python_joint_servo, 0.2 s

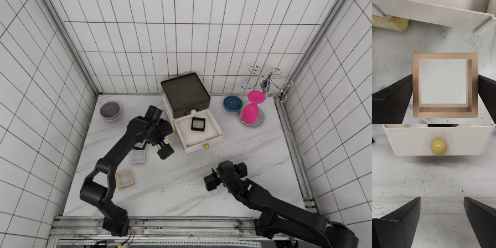R joints 54 56 25 -10 25 21, 225 -118 118, 74 30 -60, 37 -93 -1, 50. L joints -22 96 80 -54 12 33, 336 128 147, 21 -31 -93, -84 -54 -1, 67. Camera -102 30 992, 54 0 -84, 0 -100 0
right.servo_j([0.934, 0.972, 0.440, -0.183, 0.429, 0.365])
right.gripper.move(0.050)
left.servo_j([-0.383, 1.679, 1.390, -0.949, 0.211, 0.580])
left.gripper.move(0.067)

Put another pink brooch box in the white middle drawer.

left.servo_j([-0.530, 1.750, 1.566, -0.955, 0.071, 0.153])
left.gripper.move(0.062)
